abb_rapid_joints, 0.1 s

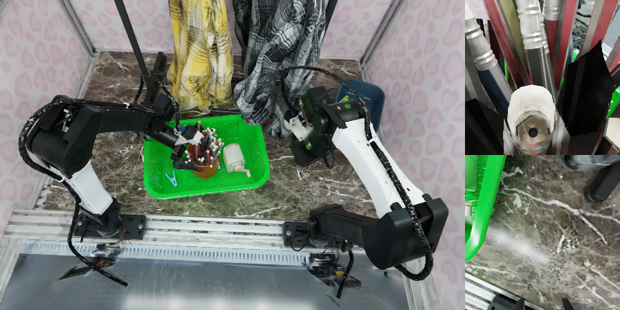R joints 17 64 58 -76 -2 -12, 180 -243 162, 11 7 -99, 50 -87 0, 31. L joints -25 98 48 -26 69 79, 201 37 112, -32 -89 -34, -93 35 -5, 92. Camera -188 -47 857, 47 0 -88, 4 -100 2
T_ROB_R: MoveAbsJ [17.3,63.8,58.0,-75.5,-2.1,-12.0], vmax, fine, tool0;
T_ROB_R: g_MoveTo 31.0;
T_ROB_L: MoveAbsJ [-25.3,97.6,48.2,-26.1,69.2,79.0], vmax, fine, tool0;
T_ROB_L: g_MoveTo 92.1;

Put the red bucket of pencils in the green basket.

T_ROB_R: g_MoveTo 32.1;
T_ROB_L: MoveAbsJ [-25.6,101.8,45.4,-23.5,72.2,79.2], vmax, fine, tool0;
T_ROB_L: g_MoveTo 51.6;
